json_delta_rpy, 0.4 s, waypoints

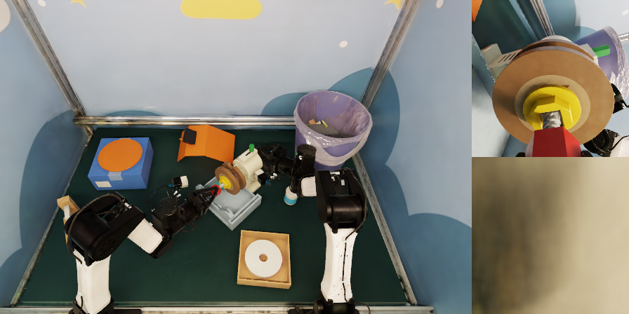R 531 -154 110, 61 78 -14, 10 11 99, 53. L 360 16 112, 71 -70 -6, -15 -23 96, 35. Camera -133 -43 882, 64 -2 -76, 0 -100 2

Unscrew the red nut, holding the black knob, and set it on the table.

{"right": {"grip": 0.13}, "left": {"position": {"x": -4.3, "y": 5.7, "z": -2.0}, "rotation": {"roll": -13.1, "pitch": 12.5, "yaw": -0.5}, "grip": 0.00}}
